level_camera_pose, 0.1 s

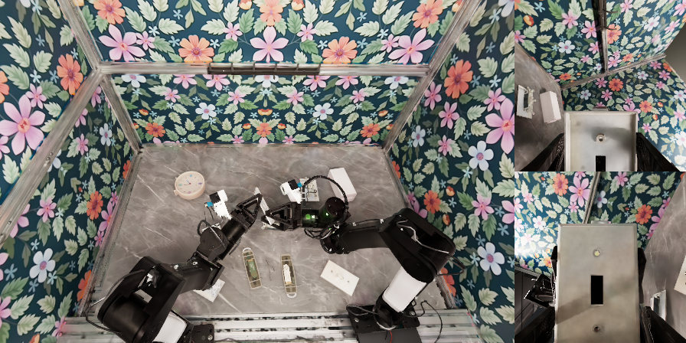R 41 695 375, -100 -10 -1, -10 95 31, 82. L 10 677 417, 60 -18 78, 10 -95 -30, 66. Camera 923, 1 79 61, 100 -2 0
R510674344400490499490595531082 L502669354560482578510405470066

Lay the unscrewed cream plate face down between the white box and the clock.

R513674343401490499490595531086 L501670353560482578510405470025
